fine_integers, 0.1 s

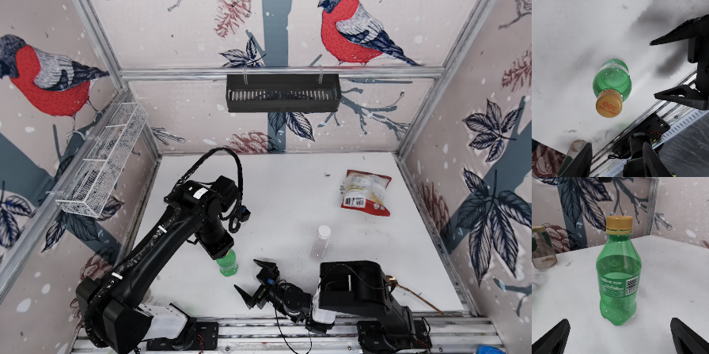R 152 121 79, 60 80 -7, 80 -60 1, 94. L 181 199 208, 1 -1 -100, -75 -66 0, 47. Camera -129 63 888, 64 0 -77, -1 -100 0
15209,12075,7892,-17251,-8781,-16209,9436,18114,19883,20826,28605,-12943,219,4652

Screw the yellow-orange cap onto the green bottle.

done
